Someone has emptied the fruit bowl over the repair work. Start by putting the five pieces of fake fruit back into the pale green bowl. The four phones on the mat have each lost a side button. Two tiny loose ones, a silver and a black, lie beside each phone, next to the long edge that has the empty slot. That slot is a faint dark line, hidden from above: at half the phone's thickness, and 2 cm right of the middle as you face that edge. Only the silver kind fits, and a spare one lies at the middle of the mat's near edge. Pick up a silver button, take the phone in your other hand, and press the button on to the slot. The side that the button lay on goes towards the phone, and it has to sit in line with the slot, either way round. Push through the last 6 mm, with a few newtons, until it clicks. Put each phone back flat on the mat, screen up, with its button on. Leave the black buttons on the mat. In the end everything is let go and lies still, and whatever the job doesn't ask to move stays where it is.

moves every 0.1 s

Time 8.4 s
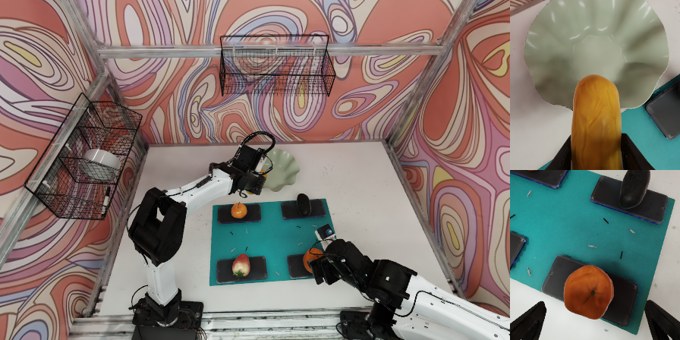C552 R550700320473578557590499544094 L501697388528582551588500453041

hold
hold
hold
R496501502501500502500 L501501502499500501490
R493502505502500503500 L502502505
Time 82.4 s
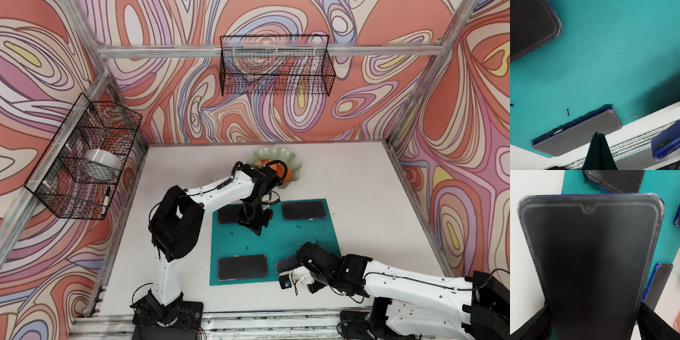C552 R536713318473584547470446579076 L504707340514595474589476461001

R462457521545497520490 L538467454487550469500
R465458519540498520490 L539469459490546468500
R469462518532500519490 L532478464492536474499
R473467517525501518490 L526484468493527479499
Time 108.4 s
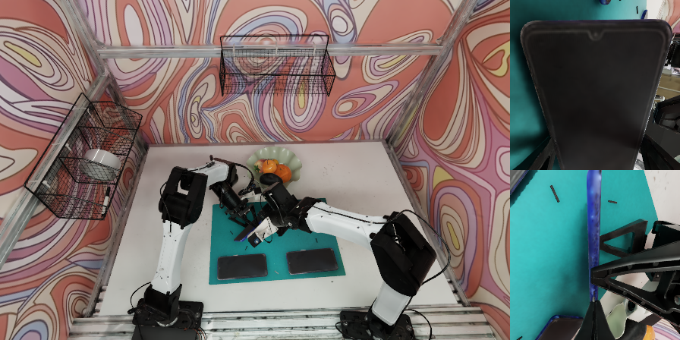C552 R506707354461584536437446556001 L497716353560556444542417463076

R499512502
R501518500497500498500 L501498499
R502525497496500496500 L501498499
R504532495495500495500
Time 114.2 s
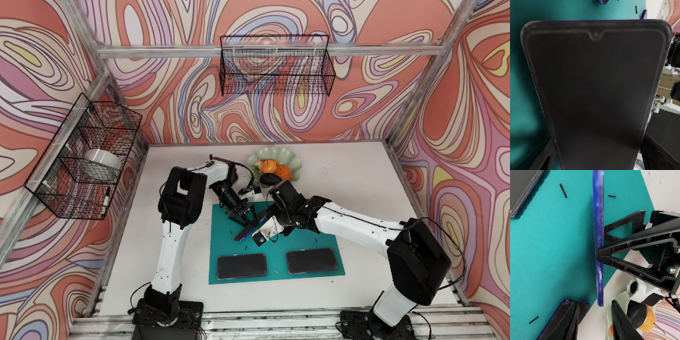C552 R514700352462585538443447562033 L496714353560556444543417463076

R582502488487535501511 L497474502504502502490
R589509486486538501514 L489480511517508506490
R589512485486538501508 L482489518529514511490
R587511484487538502513 L477501524537520515490
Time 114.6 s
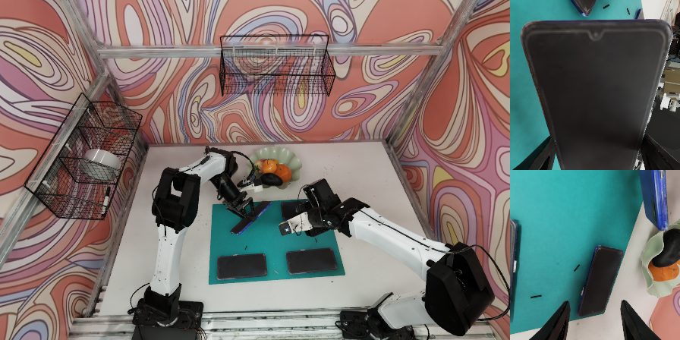C552 R541698351474587542472452583050 L494706356554568451543427446076

R585510485489538502509 L474510529541524518490
R582510485491536503507 L476517533542527520490
R579511484492535504500 L477520536542528521490
R570511485494531504500 L478524537539529522490
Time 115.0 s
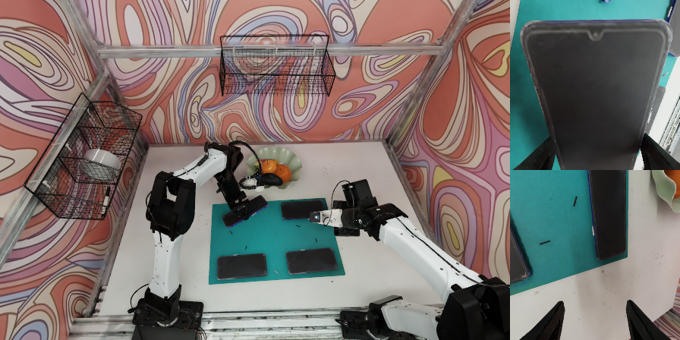C552 R565697350487588546505454589059 L489707362533589467535456417076

R560511486495527504500 L478527536537529523490
R543511487495520504500 L481529532531525521490
R532512488495516504500 L484527529527522519490
R518512490495509504500 L489523525521516514490
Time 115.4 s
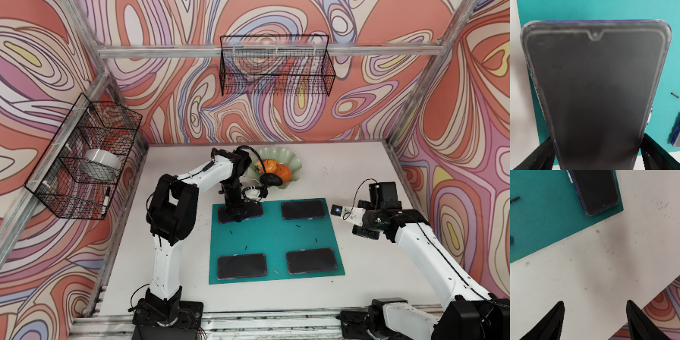C552 R584697349499588548530454584059 L483714367508599488513487402076

R509512490495506503500 L492520521516511510490
R502511491496503503500 L495516517512506507490
R499511491496501503500 L496514514509503505490
R498511491496501503500 L497510512508501504490
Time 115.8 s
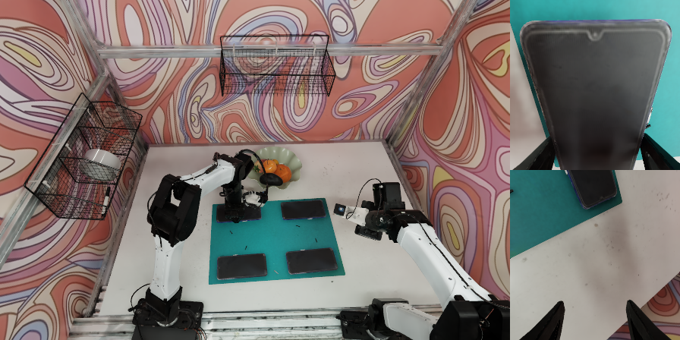C552 R586697349499588548532455583059 L482718368502600493506493400076

R498511492496501503500 L498508511507500503490
R498511492496501502500 L499507511506500503490
R498511492496501502500 L499506511506500502490
R499509493497501502500 L499506511506500502490
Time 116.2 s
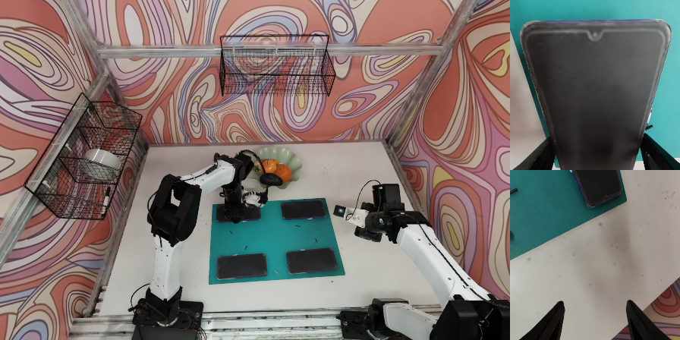C552 R586699347499589546533457584059 L481718368501600494505494400076

R499505496 L499506511506500502490
R500502498 L500506509505500502490
L500505507504499502490
L501508505
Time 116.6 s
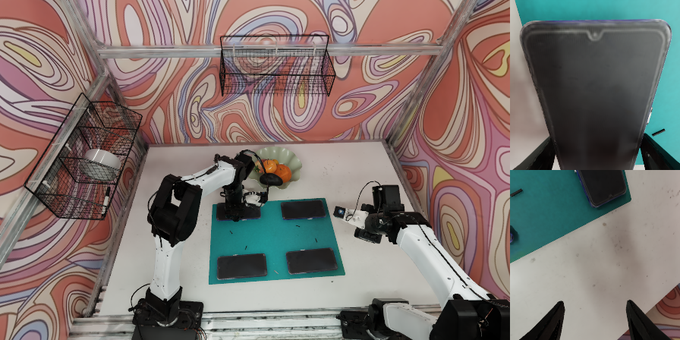C552 R585700347498589545534458584059 L481719370500600499505499400076

L501511504502499500490
L500514501500499500490
L499516498
L499513498
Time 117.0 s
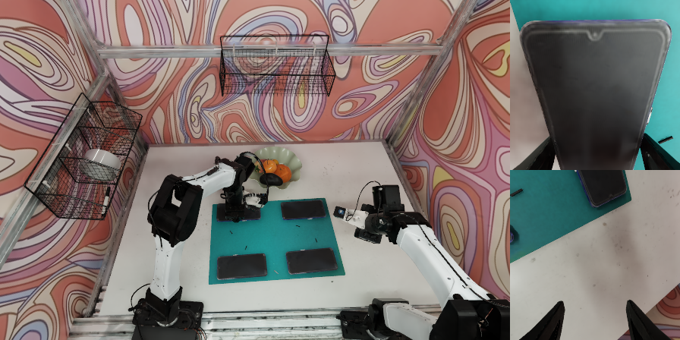C552 R585700347498589545534458584059 L481722371499600500505500400076

L499511498
L499507499498499501514
L499505499497499501511
L497494495496499502509
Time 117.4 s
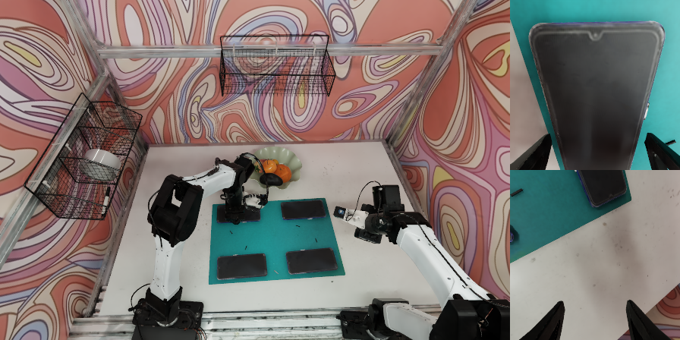C552 R585700347498589545534458584059 L481722371499600501505501400087

L495483492495498502500
L481469494496489501500
L467459497499480500500
L448455497501470499500
